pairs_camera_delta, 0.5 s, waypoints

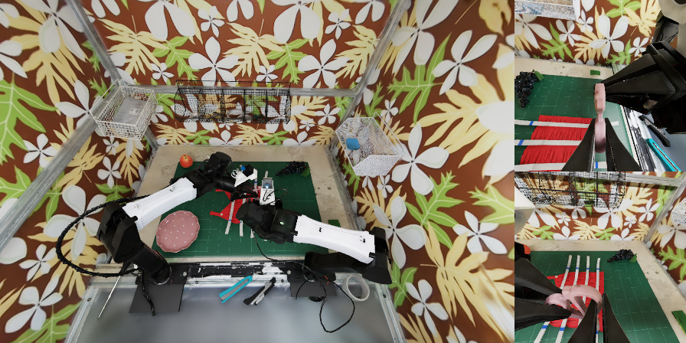R 39 83 704, 6 -51 86, 100 2 -6, 9. L -8 87 716, 89 36 27, -4 67 -74, 9. Camera 880, 2 -60 -80

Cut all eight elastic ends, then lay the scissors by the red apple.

R: position x=+34 y=+26 z=+19 rotation rx=+1.0 ry=-12.8 rz=+14.1 grip=-9 | L: position x=-1 y=+23 z=+14 rotation rx=+0.0 ry=+4.3 rz=-4.6 grip=-9
